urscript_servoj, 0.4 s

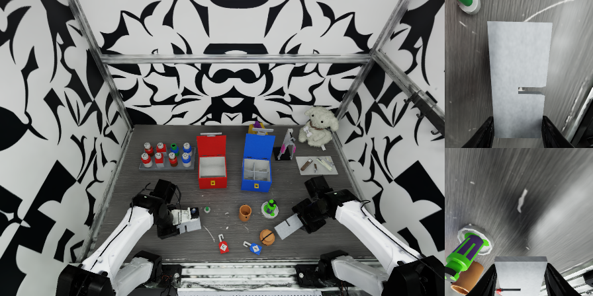R joints 13 63 40 -59 -10 74, 176 -233 75, 11 20 -97, -85 -50 -20, 49. L joints -14 59 38 -60 7 61, 153 242 67, 8 -16 -98, -97 -23 -4, 49. Camera -128 72 892, 63 -1 -78, -1 -100 1
servoj([0.2237, 1.0924, 0.6983, -1.0264, -0.1754, 1.2862]) # right
rq_move(115) # right
servoj([-0.2527, 1.0318, 0.6554, -1.0400, 0.1176, 1.0591]) # left
rq_move(116) # left

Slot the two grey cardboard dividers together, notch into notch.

servoj([0.3353, 0.9863, 0.7338, -0.8268, -0.3464, 1.3583]) # right
rq_move(136) # right
servoj([-0.1416, 1.0076, 0.8489, -1.1651, 0.1716, 1.2290]) # left
rq_move(135) # left
